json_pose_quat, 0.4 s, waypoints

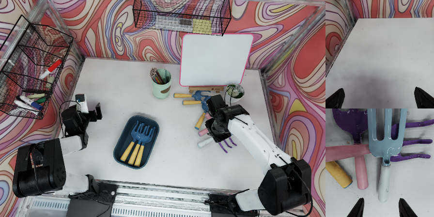R 286 -212 98, 5 -10 -99, -86 -51 1, 44. L 382 402 86, 89 13 -43, 12 -99 -6, 92. Camera 35 18 857, 42 2 -90, 9 -100 2
{"right": {"position": [0.286, -0.212, 0.098], "rotation": [0.030, 0.867, -0.495, 0.047], "gripper": 0.044}, "left": {"position": [0.382, 0.402, 0.086], "rotation": [0.055, -0.845, -0.035, -0.532], "gripper": 0.092}}

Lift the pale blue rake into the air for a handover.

{"right": {"position": [0.279, -0.213, 0.033], "rotation": [0.049, 0.852, -0.513, 0.096], "gripper": 0.045}, "left": {"rotation": [0.055, -0.845, -0.034, -0.532]}}
